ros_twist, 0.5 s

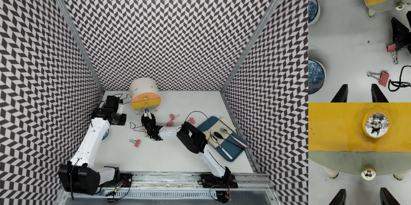R 432 133 65, 92 22 -32, 24 -97 3, 46. L 295 278 207, 42 -3 -91, -10 -100 -1, 31. Camera -103 64 880, 63 1 -78, 1 -100 -1

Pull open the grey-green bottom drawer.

right_twist: {linear: {x: 0.001, y: 0.001, z: 0.001}, angular: {x: 0.00, y: 0.00, z: 0.00}}
right_gripper: {position: 0.046}
left_twist: {linear: {x: 0.000, y: 0.000, z: 0.000}, angular: {x: 0.00, y: 0.00, z: 0.00}}
left_gripper: {position: 0.031}
